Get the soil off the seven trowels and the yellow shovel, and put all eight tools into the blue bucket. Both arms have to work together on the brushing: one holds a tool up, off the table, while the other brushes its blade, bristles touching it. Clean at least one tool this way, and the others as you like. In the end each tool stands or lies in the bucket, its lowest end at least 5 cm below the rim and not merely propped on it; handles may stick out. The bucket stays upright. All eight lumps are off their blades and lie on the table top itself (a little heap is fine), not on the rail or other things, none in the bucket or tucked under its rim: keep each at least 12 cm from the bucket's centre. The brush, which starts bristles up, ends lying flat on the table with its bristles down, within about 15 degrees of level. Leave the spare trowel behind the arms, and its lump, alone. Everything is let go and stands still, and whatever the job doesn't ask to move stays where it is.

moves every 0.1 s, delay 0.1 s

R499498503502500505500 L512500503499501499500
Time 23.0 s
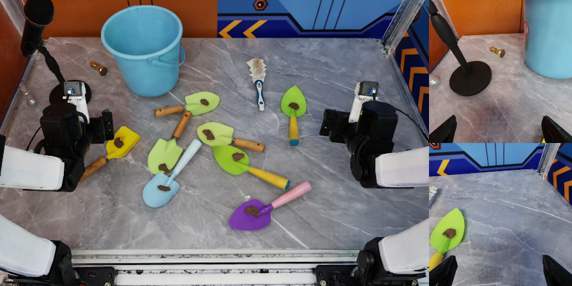C557 R583660376512543590599501486093 L422659378486541590599511510093

R498495506503501511500 L525501505497502498500
R496490513506501522500 L548502511495503496500
R494483520509501531500 L563501516493502494500
R493477526511500538493 L571503519492500494500
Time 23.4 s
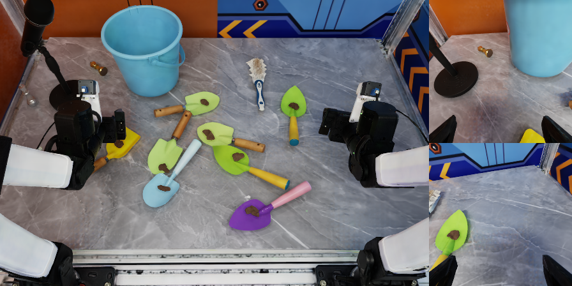C557 R583661377508543590597515484093 L437659381494543590600509502093

R490473529512499541493 L569508517491497495500
R487470530512497543474 L565512515492494497500
R486470529511496544477 L564514514492493498500
R486469529510494545471 L564513515494492498500
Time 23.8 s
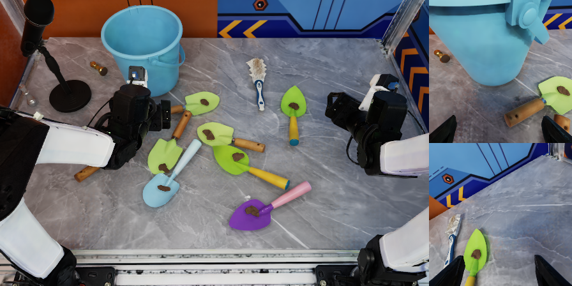C557 R581657385494536593583554484064 L464660387501549587600504497093

R487468528508493545482 L564512516496492498500
R488471523507492538491 L563512516497491499490
R489473519506492530500 L563513515497491499490
R490479511505494519500 L564512515496491500485
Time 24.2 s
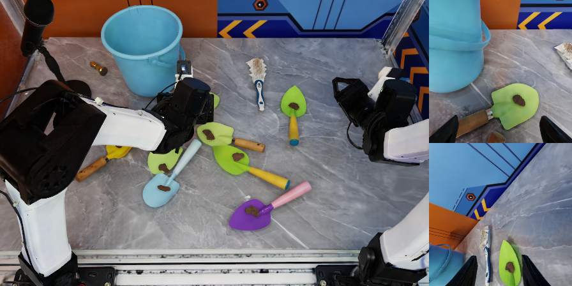C557 R579652392479527594557582489047 L490662393501550586600500499083

R493483507504495511500 L564512514495491501489
R496486504504497506500 L558512511494492502485
R498488504504498503500 L552515507492492504490
R500488505505498501500 L542517503491493505487
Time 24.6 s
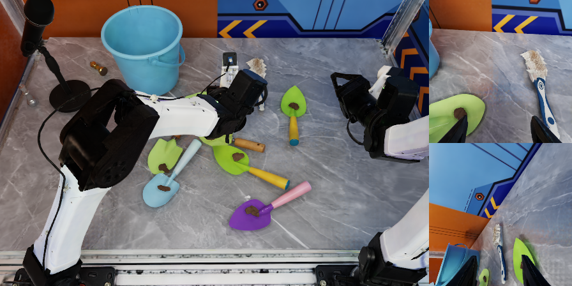C557 R577651393474525593548587490047 L516662399501552586600496501064

R501488505505499500500 L536519502491493506491
R501490504504499500500 L526520500492494508500
R501494503 L521519499492494508500
R500498501 L510519497493495509500
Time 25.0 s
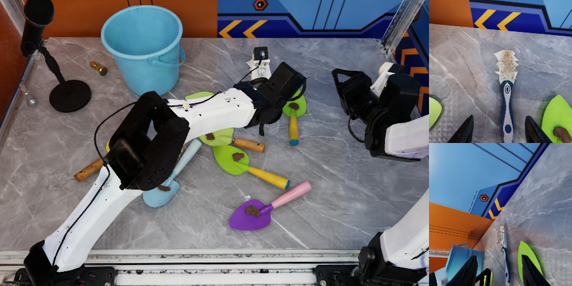C557 R577648394473521594548587494047 L532663402500555583600495504056

L503518496494495508500
L493517494495496509500
L490514495496496507500
L490512495497497507500
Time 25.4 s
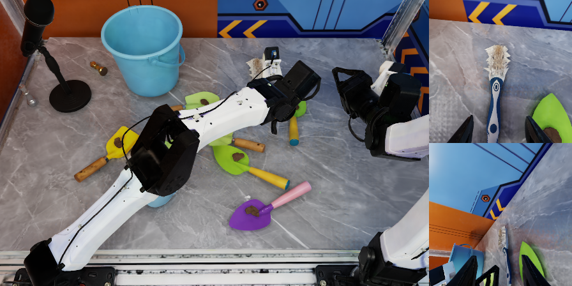C557 R577647394473521594548587494047 L535665402497559581600498506056

L492509497499497505500
L494508498500497504500
L494508499500497504500
L495508499500498504500
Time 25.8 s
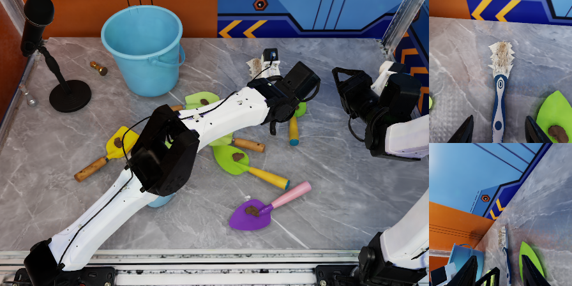C557 R577647394473521594548587494047 L533666402494559580600500507056

L497506498500499503500
L499502499
hold
hold
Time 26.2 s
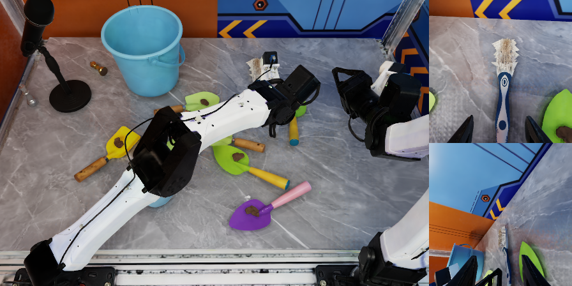C557 R577647394473521594548587494047 L533667401492559580600503508056

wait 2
L502507502498503498500
L503514504496505497500
L504522506496506497500
L505526506496506497500
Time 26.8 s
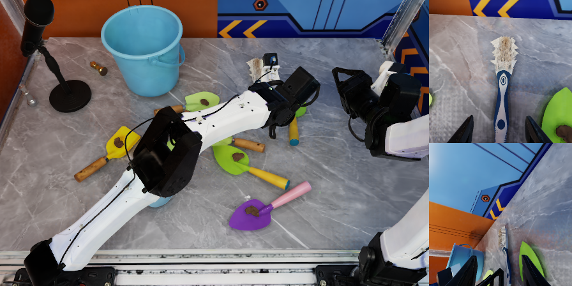C557 R577647394473521594548587494047 L534670401494560580600501506056

L503523508497505498500
L501523507498504499500
L500521505498503500500
L501518504498503500500
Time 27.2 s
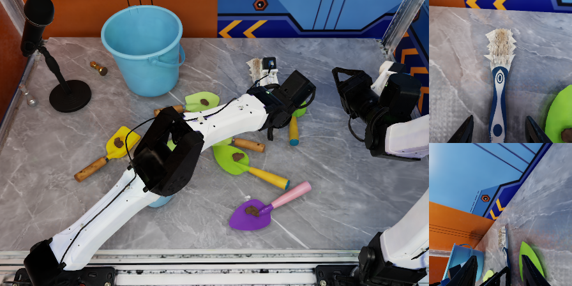C557 R577647394473521594548587494047 L534674403496561579600500505056

L501515503498503500500
L501512503498503500500
L501508504498503499500
L501506504499503499500
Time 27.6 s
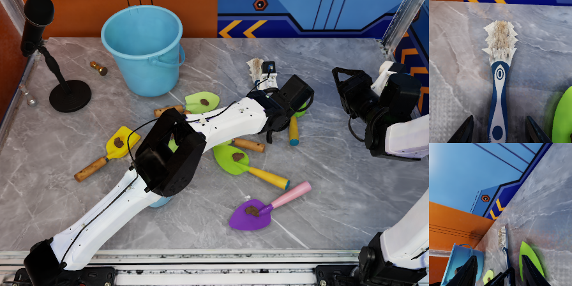C557 R577647394473521594548587494047 L534677403496561579600500504056

L500505503
L500506503
L499506502498502500500
L499504502
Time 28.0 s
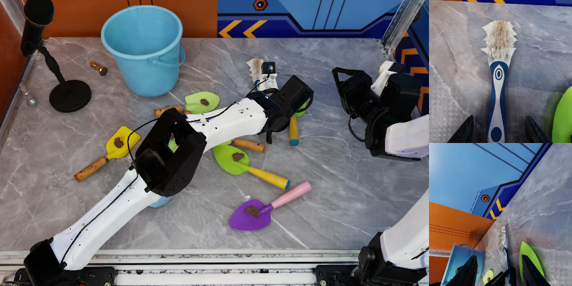C557 R577648394473521594548587494047 L535678403497561579600499504056

L499504502
L499504501
L500502500
L501501499
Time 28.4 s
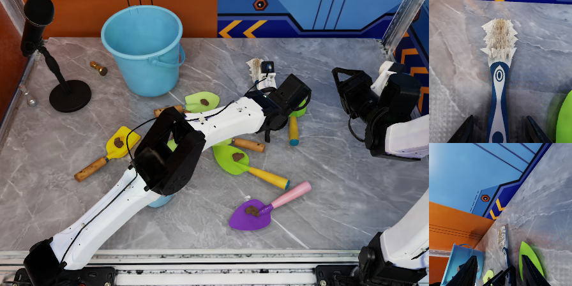C557 R577648394473521594548588494047 L534679404498562578600499503056

hold
hold
hold
L501500500500500500460
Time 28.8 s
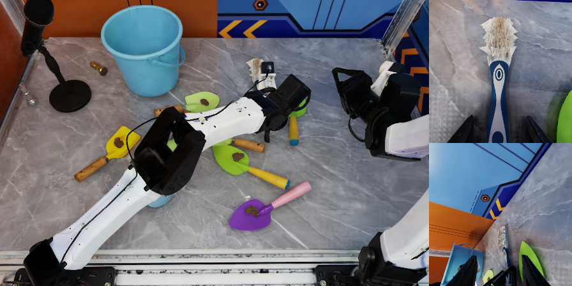C557 R577648394473521594548588494047 L534679404499562578600499502056

L501500500500500500460
L501499499500500500465
L501499500500500500479
L500499500500500500479
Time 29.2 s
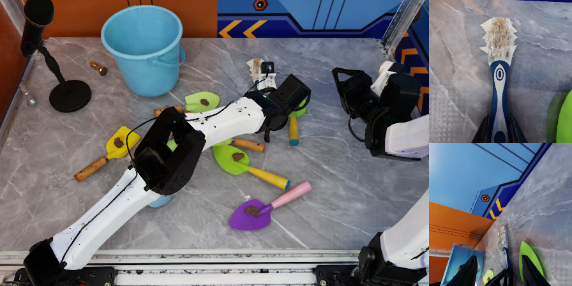C557 R577648394473521594548588494047 L534679404499562578600499502022

L500499500500500500479
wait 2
L501492500
L500485500
L500462499500500498490
L500441498500500495490
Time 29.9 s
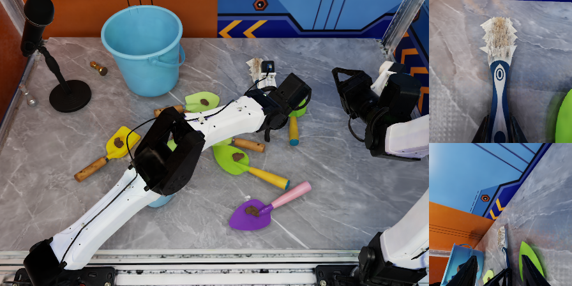C557 R577648394473521594548588494047 L534678403498563577600501502022

L500432493500499482490
L500425489500497469490
R491499500500500505507 L499426485500496458490
R482498501500499511507 L504428489501495449490
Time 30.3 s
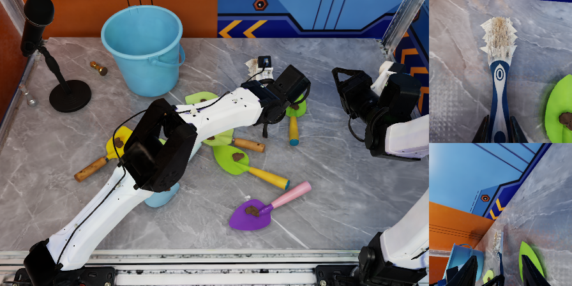C557 R577648394473521594548588494049 L531668397506568573599488503022

R466497501500498523500 L506437490500495445490
R451495501500497533500 L508445489498497444490
R445493500500497540500 L509445487497499444490
R446488500499497543500 L511441485496500444490
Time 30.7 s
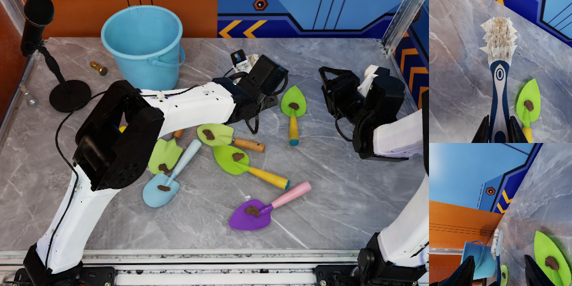C557 R563649394464517592526596492053 L529661392531565569585448512022

R450483501499497545500 L511434484496502443490
R452480501499497545500 L511429483496503443490
R462480501499497539500 L510432485497504450490
R471479502500497533500 L510436488498505458490
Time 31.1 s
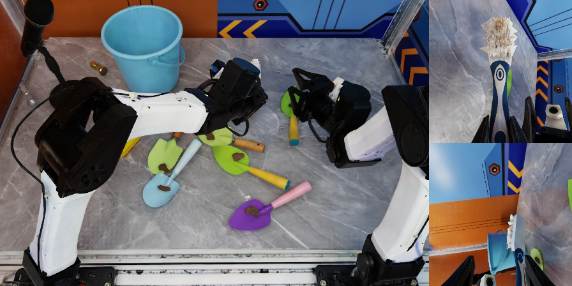C557 R545650394455507589488598486053 L529653386556553564554418520022

R487477504503500523500 L509446492501505469490
R495479503504501514500 L507454495503503479490
R500484502504501508500 L504460497504502485490
R501488502503501505500 L502464498505501489490
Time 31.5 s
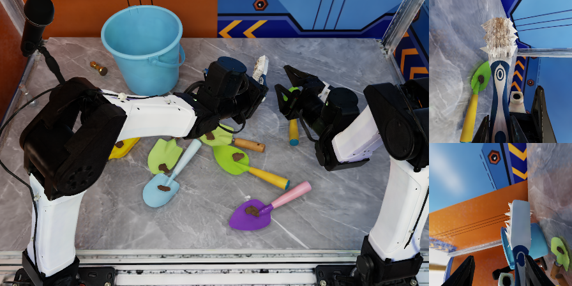C557 R542647395454500589472595486053 L531648385566544561539411522022

R500490501503501504500 L500466498505501490490
R499491501503500503500 L499467499505501491490
R499492501502500502500 L500470499505501493490
R499495501 L500477501504500495490
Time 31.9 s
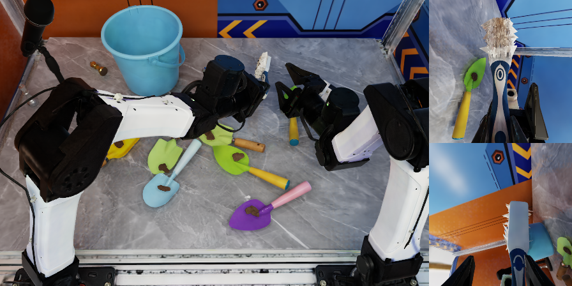C557 R542645395455497589469594488053 L531642384569538561533408520022

L500490501502500497490
hold
L499507500
L499507500
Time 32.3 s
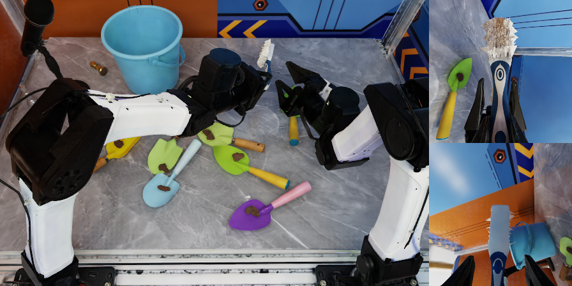C557 R542645395455497589469594488053 L531638384571534562530406517022

L499506500
L500506500
L500506500
L500505500
L500505500
L500505500
L500505500
L500505500
L500505500
L500505500
L500504500
L500504500
L500503500
L500503500
L500502500
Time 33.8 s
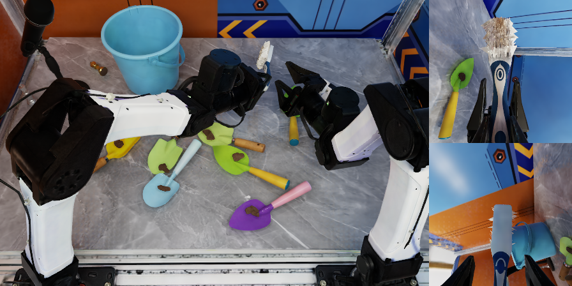C557 R542645395455497589469594487053 L531639384570535562530406518022

hold
hold
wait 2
R497499502
R494499505
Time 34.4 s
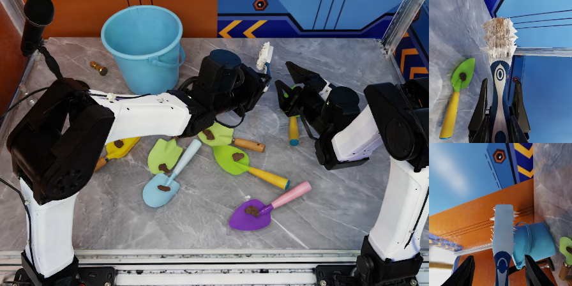C557 R542645395455497589469594487053 L531639384570535562531406518022

R487499510499499499500
R483501515497498499500
R481505517495498498500
R481509518494498498500
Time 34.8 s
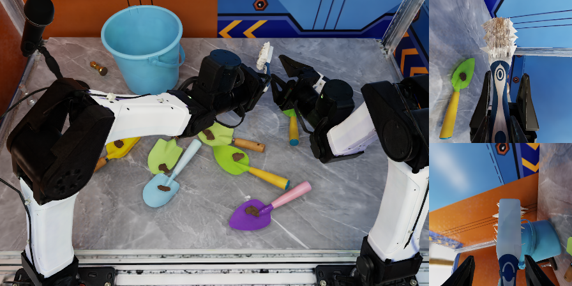C557 R536641399452495587469594488053 L531639384570535562531406518022

R485514515493499498500
R488515512493499498500 L502500497
R492516507495500498500 L504501496
R494516504496500499500 L506501494
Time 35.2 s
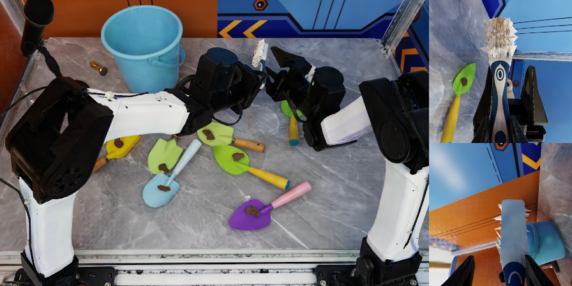C557 R533640403452499588470594485053 L529639387568535564530407519022

R495515501497499499500 L506500494
R495515501497499499500 L505501494
R495514501497498499500 L505500495
R495513500498498499500 L504500495
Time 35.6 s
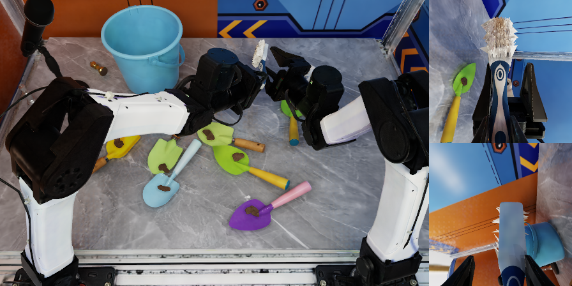C557 R533641403453500588470594484053 L529639386568535564530407519022

R495511500 L504499496
R496507499 L504499497
R499502500500499500460 L497499504
R502499500500500500460 L493498508501497500490
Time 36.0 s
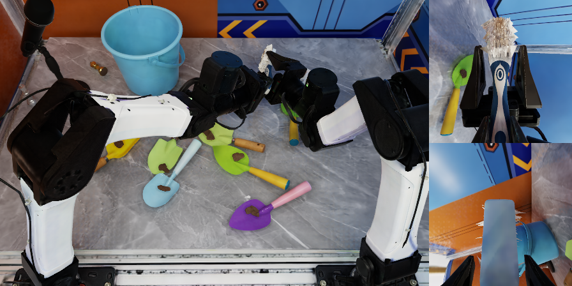C557 R532645403452503588471594481034 L532639383571535560531407518022

R502498500501500500466 L494498508501497500490
R502498500501500500468 L495498506501497500490
R502498500501500500468 L496498506
R501498500500500500468 L496498505
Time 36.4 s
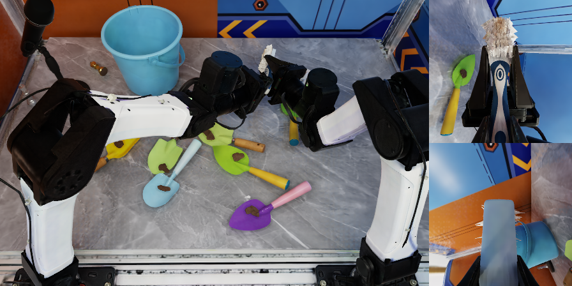C557 R532645403452503587472594481032 L532639383571535561531407518022

L496498505
L497498505
L497498504
L497498504
L497499504
L497498504
L497499504
L497498504
L497499504
L498499503
L498499503
L498499503
L498499503
L498499503
L498499503
L498499503
L498499503
L498499503
L498499502
L498499502501499501525
L498499502501499501525
